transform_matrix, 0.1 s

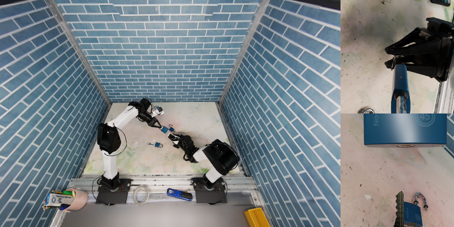R 312 -80 96, 76 57 -31, 64 -58 50, 19. L 337 16 189, -22 -73 -64, -73 -31 61, 6. Camera -139 -59 903, 64 0 -77, -1 -100 -1
right matrix: -0.102 0.642 0.760 0.312 0.579 -0.583 0.571 -0.080 0.809 0.498 -0.312 0.096; gripper: 0.019
left matrix: 0.641 -0.734 -0.224 0.337 -0.606 -0.306 -0.734 0.016 0.470 0.606 -0.641 0.189; gripper: 0.006

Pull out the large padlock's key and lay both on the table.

right matrix: 0.009 0.767 0.642 0.314 0.642 -0.497 0.584 -0.081 0.767 0.407 -0.497 0.091; gripper: 0.015
left matrix: 0.770 -0.593 -0.234 0.340 -0.521 -0.373 -0.768 0.016 0.368 0.713 -0.596 0.162; gripper: 0.000
